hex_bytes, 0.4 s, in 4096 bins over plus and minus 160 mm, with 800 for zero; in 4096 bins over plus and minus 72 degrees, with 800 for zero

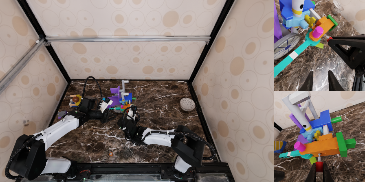R -58 738 417, -19 37 91, 93 36 4, 13. L -145 735 399, 78 56 26, 56 -44 -70, 27. Camera 888, 1 77 64, 100 -1 0

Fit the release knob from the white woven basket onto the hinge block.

82180283C7EB7FE805EE3800800800800800800B81
